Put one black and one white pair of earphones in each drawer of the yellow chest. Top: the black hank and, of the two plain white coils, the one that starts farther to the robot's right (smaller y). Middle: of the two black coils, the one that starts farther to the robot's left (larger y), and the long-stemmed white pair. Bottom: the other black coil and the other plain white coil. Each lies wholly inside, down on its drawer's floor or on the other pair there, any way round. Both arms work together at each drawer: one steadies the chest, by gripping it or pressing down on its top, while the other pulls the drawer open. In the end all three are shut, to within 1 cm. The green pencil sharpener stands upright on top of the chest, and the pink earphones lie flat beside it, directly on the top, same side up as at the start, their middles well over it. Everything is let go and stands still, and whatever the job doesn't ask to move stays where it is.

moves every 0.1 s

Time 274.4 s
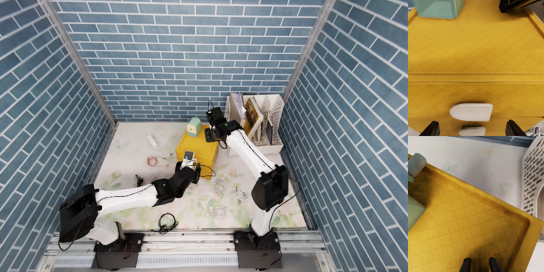C550 R509668390486579559598503519017 L486680356526538589596501472059

R502512490496499499500 L504495516
R503516488494499498500 L502496513
R504523484493499498500 L501498511
R504529481491499498500 L500498509
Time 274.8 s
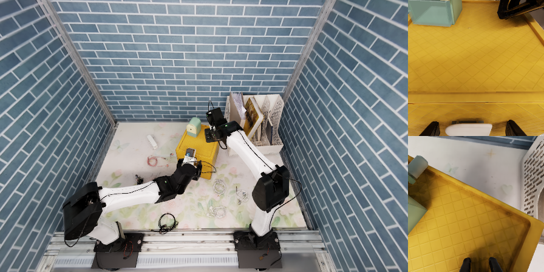C550 R509668390486579560598503519017 L487679359527538589596500471059

R504528482490499497500 L499498507501499499460
R505528482489499496500 L498498506501499499460
R504528482489499496500 L498498505501499499460
R504528482489499496500 L500497505501500498465
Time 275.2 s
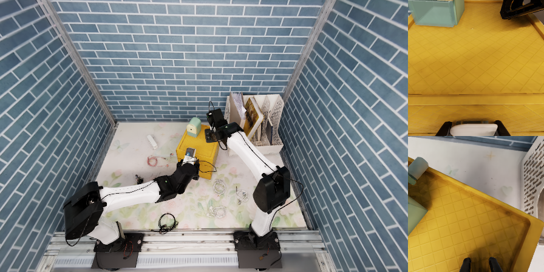C550 R509668390485577562598504519017 L487679360526538589596501472036

R504528482488499496500 L500498505501500498465
R504528482488498496500 L500498505501500498465
R504528482488498496500 L500497505
R505528482489499496500 L500498504
R505528482489499496500 L498497498
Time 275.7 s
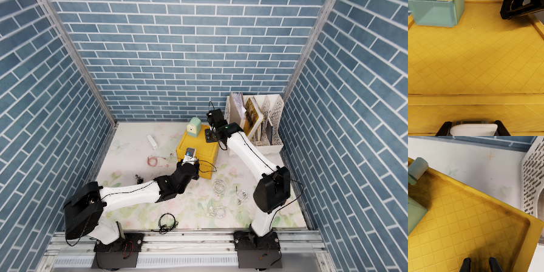C550 R509668390485577562598504518017 L487679360526538589596501472036

R505528482488499496500 L496498492
R505528482488499496500 L492498478
R505528482488499496500 L488499465
R505528482488499496500 L483499455
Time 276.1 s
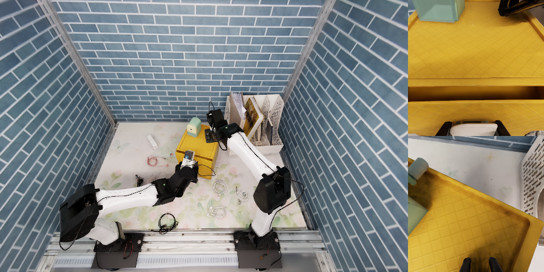C550 R509668390485577562598504518017 L486679355526537589596501471036

R505528482488499496500 L482499451499499499490
R505528482488498496500 L484499459
R505528482488499496500 L484500459
R505528482488498496500 L483499457
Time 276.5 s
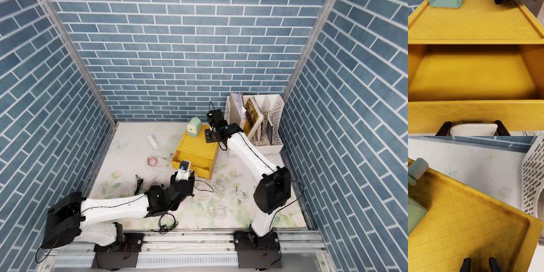C550 R509668390485577563598504518017 L482679342526537589596501471036

R505528482488498495500 L484500460
R505528482488498495500 L483500459
R505528482488499496500 L483500459
R505528482488498496500 L484500462
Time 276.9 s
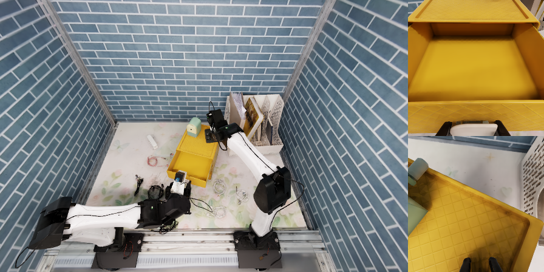C550 R509668390485577563598504518017 L479679330526537589596501472036

R505528482488498496500 L485500469
R505528482488498496500 L489500479
R505528482487498495500 L491500486
R505528482487498495500 L492499491499499500523
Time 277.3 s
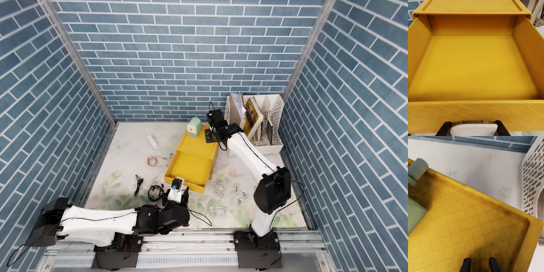C550 R509668390485577563598504518017 L477679325526537589596501472036

R505528482487498496500 L493499494499499500523
R505528482488498496500 L493499495499499500521
R505528482488498496500 L493500496
R505528482487498495500 L493500496
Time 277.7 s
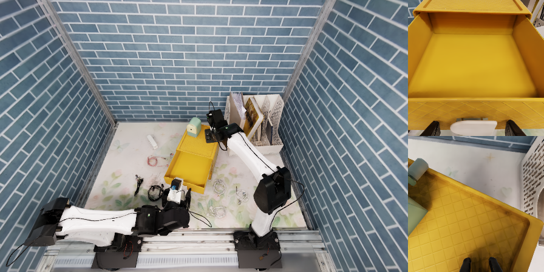C550 R509668390485576563598504518017 L477679324526538589596499472058

R505528482487498495500 L494500497
R505528482487498495500 L495500499
R504513487490498496500 L493501491500499501500
R503498491493499497500 L491501483498499502500
